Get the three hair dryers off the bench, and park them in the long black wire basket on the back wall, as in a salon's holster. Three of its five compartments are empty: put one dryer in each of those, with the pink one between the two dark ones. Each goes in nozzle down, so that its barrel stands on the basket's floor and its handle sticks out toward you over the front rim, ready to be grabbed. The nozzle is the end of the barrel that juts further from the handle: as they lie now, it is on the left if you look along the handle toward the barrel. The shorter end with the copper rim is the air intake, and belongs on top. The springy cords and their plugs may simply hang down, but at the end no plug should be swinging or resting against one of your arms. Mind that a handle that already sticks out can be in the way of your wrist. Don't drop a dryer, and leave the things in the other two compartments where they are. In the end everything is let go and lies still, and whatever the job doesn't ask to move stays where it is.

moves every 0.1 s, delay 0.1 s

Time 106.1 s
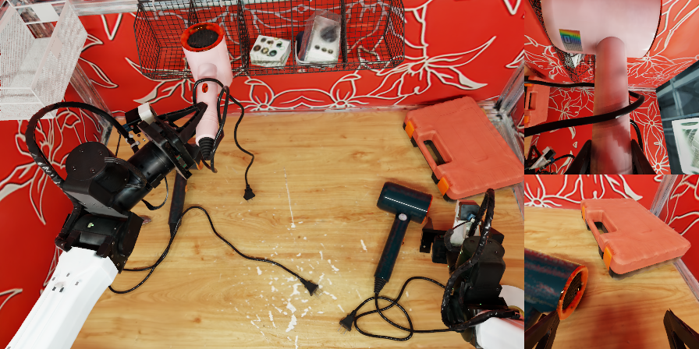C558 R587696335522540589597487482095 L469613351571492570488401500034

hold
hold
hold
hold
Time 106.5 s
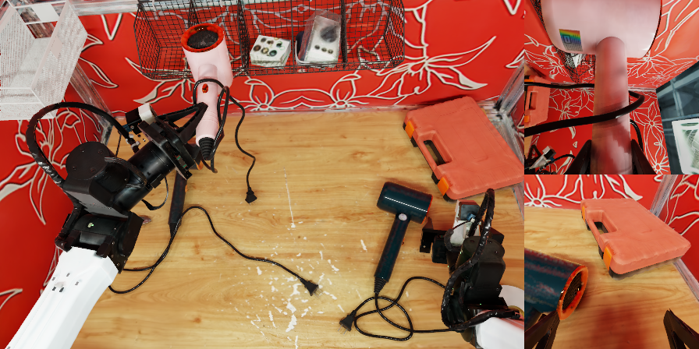C558 R587696335522540589597487482095 L469614351571492570488401501034

hold
hold
hold
hold
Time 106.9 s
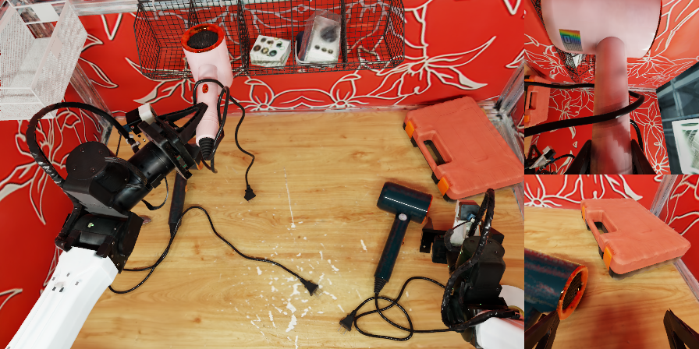C558 R587696335522540589597487482095 L469614351571492570488401501034

hold
hold
hold
hold
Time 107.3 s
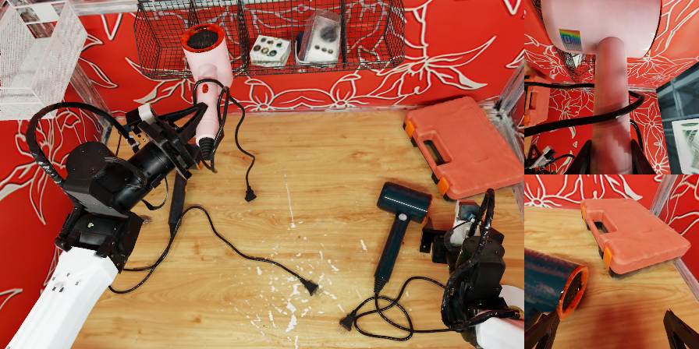C558 R587696335522540589597487482095 L469614351571492570488401501034

L499499510
L499499520
L498498534
L496499542
L496499548
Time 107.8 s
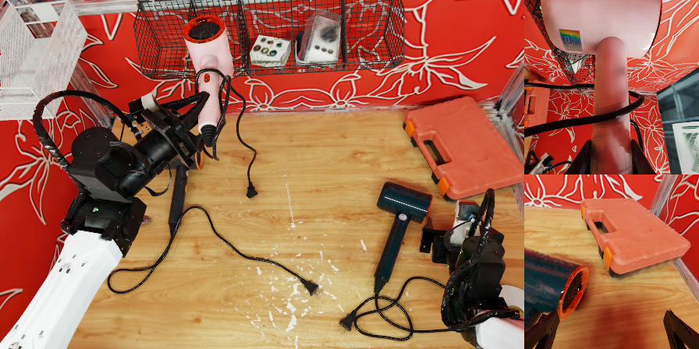C558 R587696335522540589597487482095 L469614361570494571488401503034

L496497549
L498500548502501500490
L499503546
L500515539
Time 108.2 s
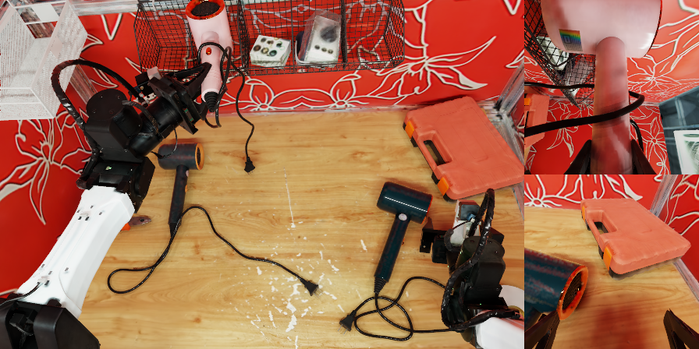C558 R587696335522540589597487482095 L469615377569494572488401503034

L500526534503501500490
L500533522
L500534513
L499526503503501500490
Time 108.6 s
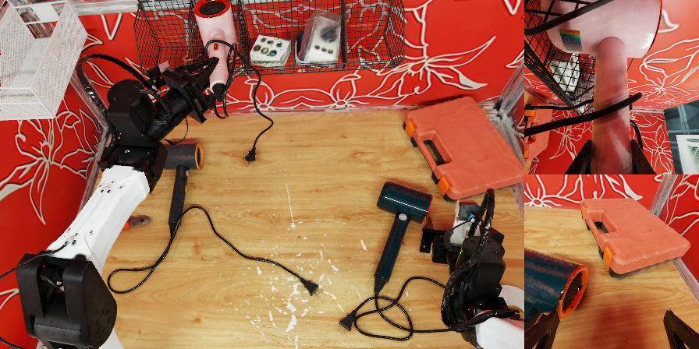C558 R587696335522540589597487482095 L469626390568495573488401504034

L498521498504501500490
L498514497503501500490
L498511498
L499510498501501500540
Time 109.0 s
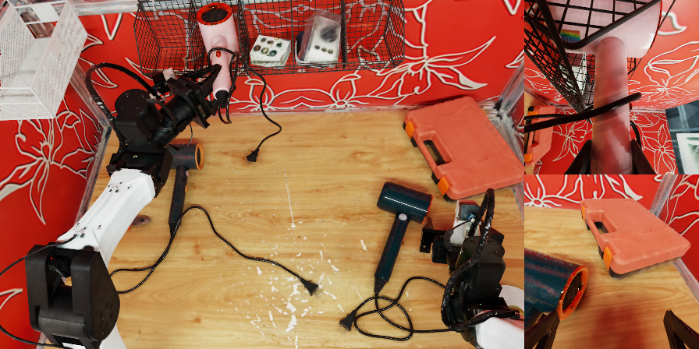C558 R587696335522540589597487482095 L469628389568493573488401501034

L498511498500501501540
L499514498499501501540
L499524500493501501514
L499527501491501501509
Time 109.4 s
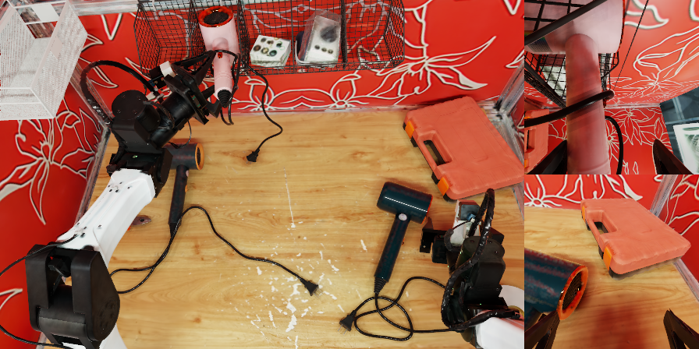C558 R587696335522540589597487482095 L469624388569486571488401493082

L499525502491501501500
L498519502493500500500
L499517502493500500500
L501515501493501500500
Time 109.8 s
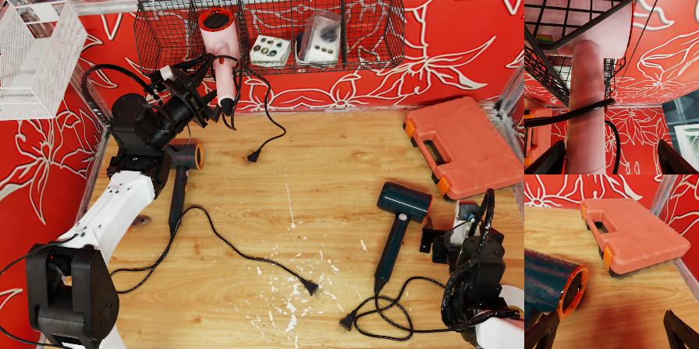C558 R587696335522540589597487482095 L468628389569489572488401496085

L502511501495501500500
L502507501496500500500
L501504501
L501503500
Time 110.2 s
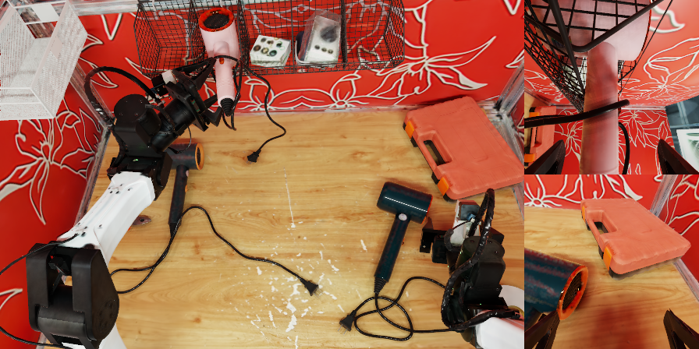C558 R587696335522540589597487482095 L468630389569492572489401500085

hold
hold
hold
L495499494501501500510
L489499488501501500510
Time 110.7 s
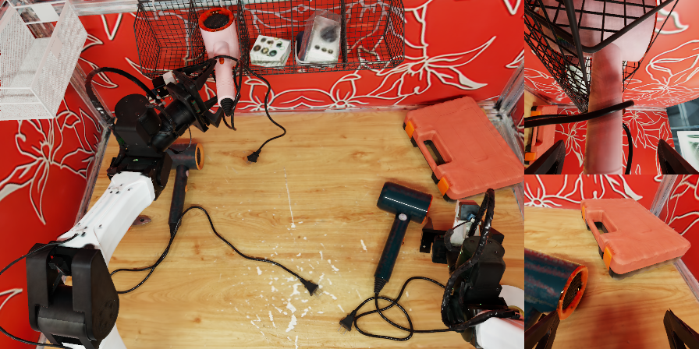C558 R587696335522540589597487482095 L468631389569493572489401501087

L478497478501500500505
L468486469504500499500
L461485461509497510500
L459489457512495521500
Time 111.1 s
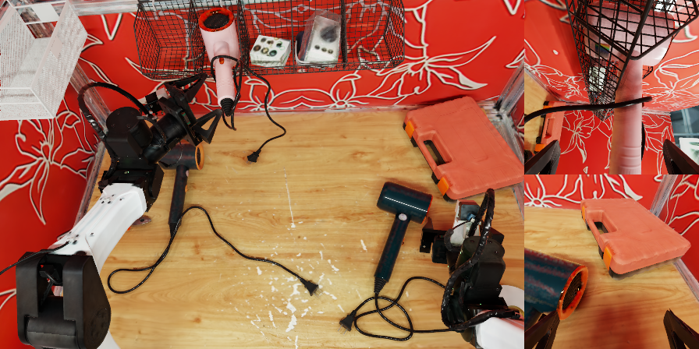C558 R587696335522540589597487482095 L459637382568498574490401507094

L463511458513494535500
L466533462511493543500
L470555468507494548474
L470568473504494550474
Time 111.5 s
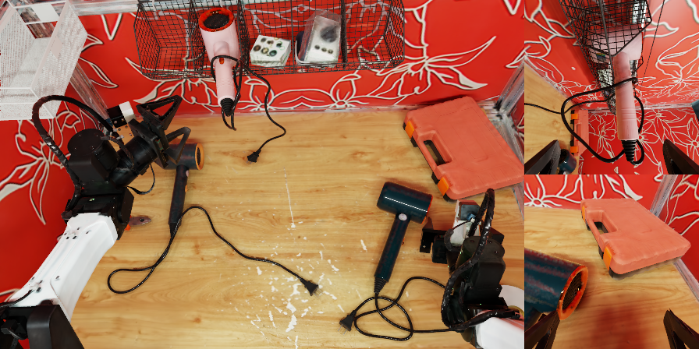C558 R587696335522540589597487482095 L447642369561511578523403496082

L469570476502494552486
L467567476502495553500
L467563476502497554500
L465562477501498554500
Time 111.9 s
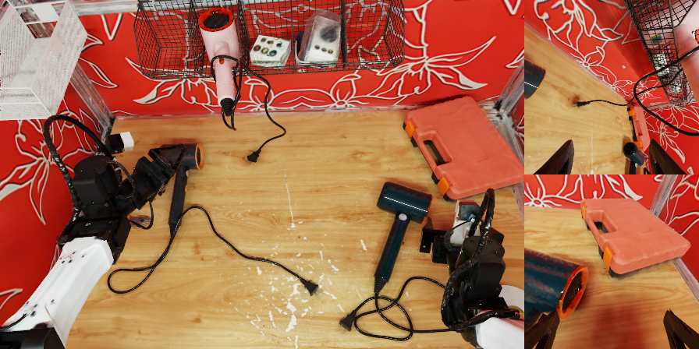C558 R587696335522540589597487482095 L439664361547537580565424497069

L466561480499499554500
L466559483498500554500
L471550489498502550500
L475543494497503545500
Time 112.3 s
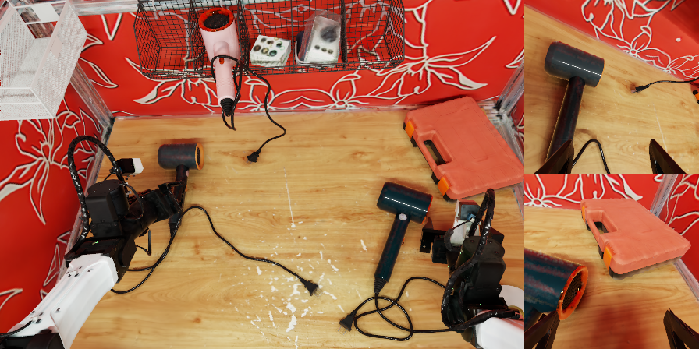C558 R587696335522540589597487482095 L429684354523556579593463499069

L483534502497503538500
L487530506498503531500
L490518506500502522500
L492507505501501514500
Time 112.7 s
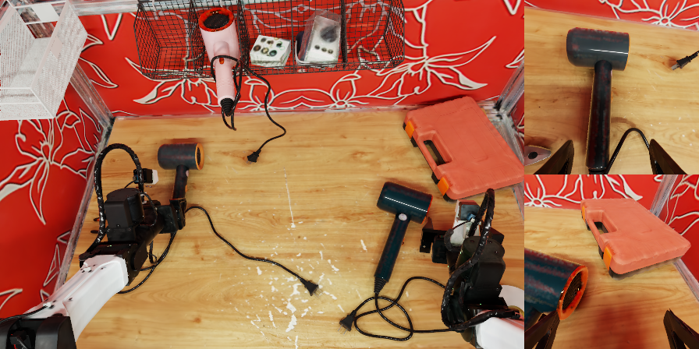C558 R587696335522540589597487482095 L426695354509565576600492496069

L495499505502500508500
L498497505502500505500
L499498505502500504500
L500498505502501503500
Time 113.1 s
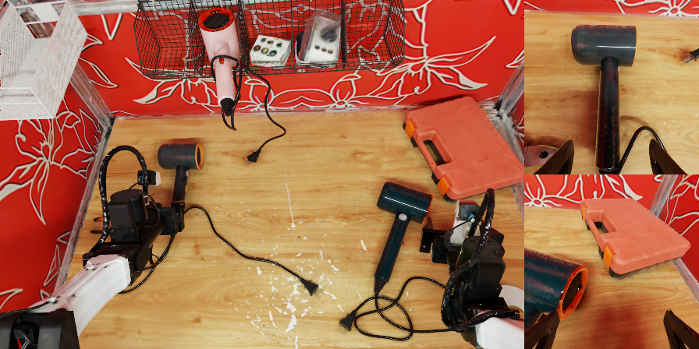C558 R587696335522540589597487482095 L425695354505564576600497496069

L500498504
L500499503
L500499502
L500499502
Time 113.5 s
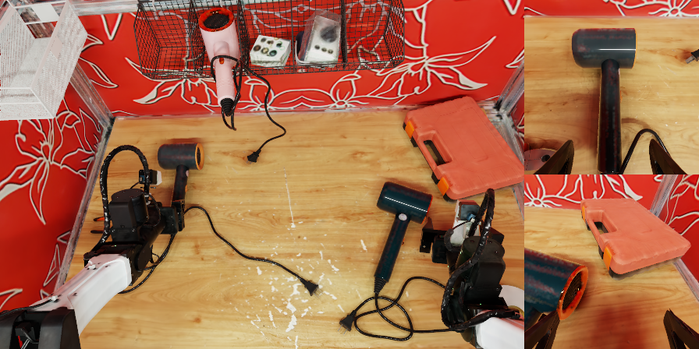C558 R587696335522540589597487482095 L425695354504564577600499495069

L500499502
L500499501
L500498501
L500497501
L500498501
L500498501
L500498501
L500508507501500500484
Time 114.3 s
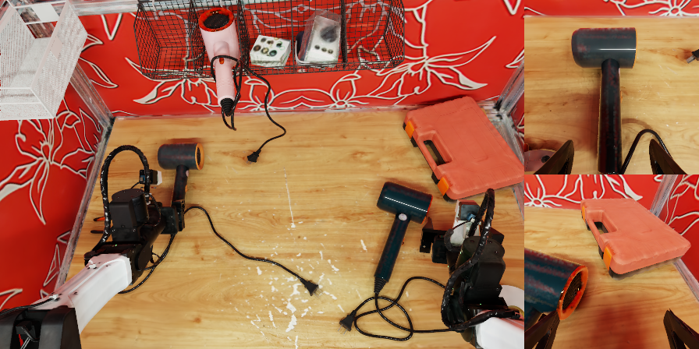C558 R587696335522540589597487482095 L425695355504564577600499495069

L499519512501499500484
L500532516501499500491
L500537517
L500531516
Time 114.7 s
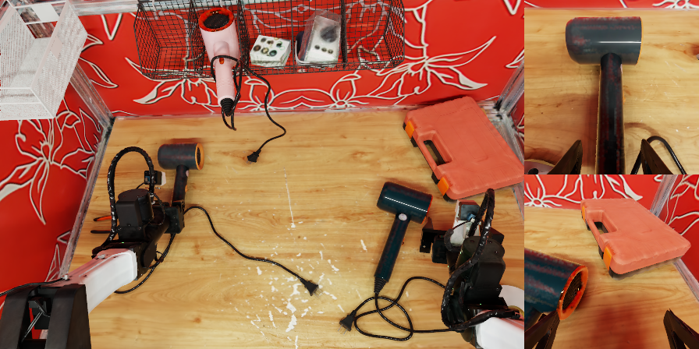C558 R587696335522540589597487482095 L425705358504565576600499495053

L500525515504500500500
L500511511504500500460
L500503507503500500460
L501498504502500500466
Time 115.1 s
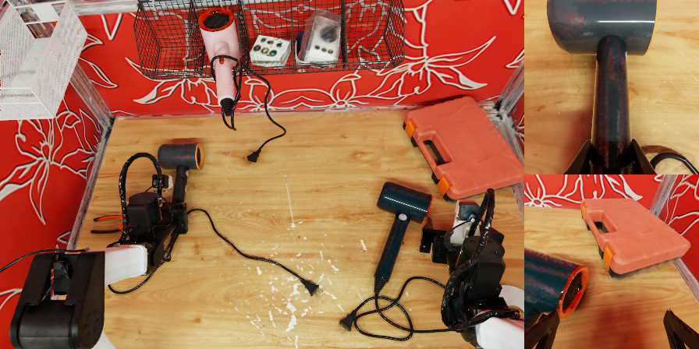C558 R587696335522540589597487482095 L425711361504564576600500495034

L500498503502500500467
L500498503502500500467
L501498503502500500467
L500485503
L500472503
L502450501503499491490
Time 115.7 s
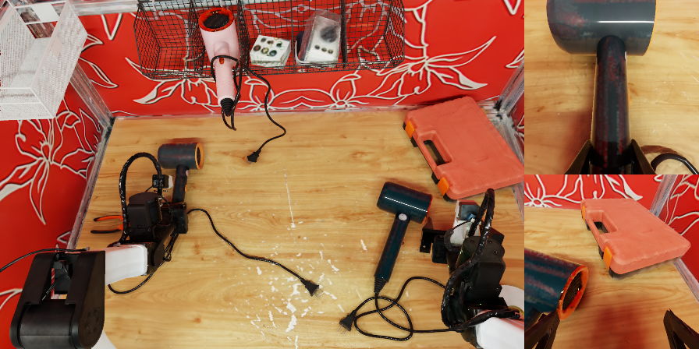C558 R587696335522540589597487482095 L425711361504565576600500495034

L503430498505498483490
L507410495510496471490
L510396497514495462490
L513391494515494456490
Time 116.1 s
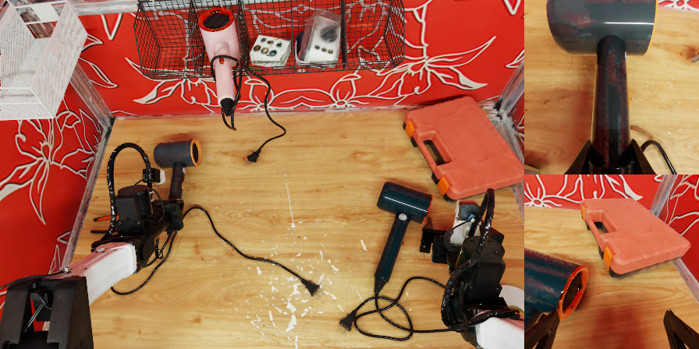C558 R587696335522540589597487482095 L426699358512566574599484498034

L517391490514496453490
L521393485512498451490
L523394482511500451490
L523391483511502451490
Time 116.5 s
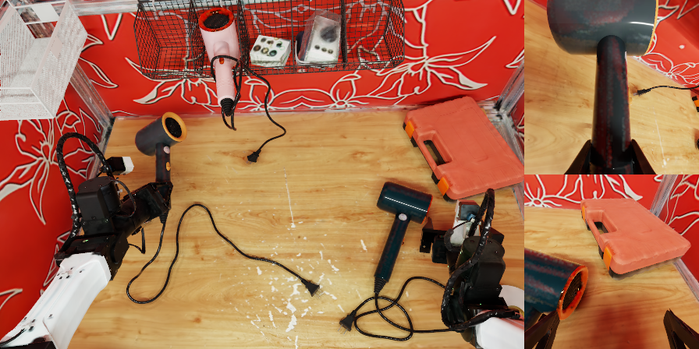C558 R587696335522540589597487482095 L429675354530553580583444506034

L523387484511503452490
L522383488510505453490
L522380490510506454490
L520382493510507457490
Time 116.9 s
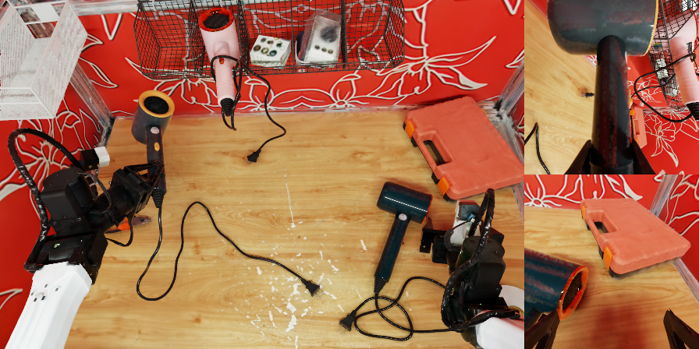C558 R587696335522540589597487482095 L435648352549532581542410510034

L519387494509508460490
L515400494511508468490
L512412496512508475490
L508436495512506485490
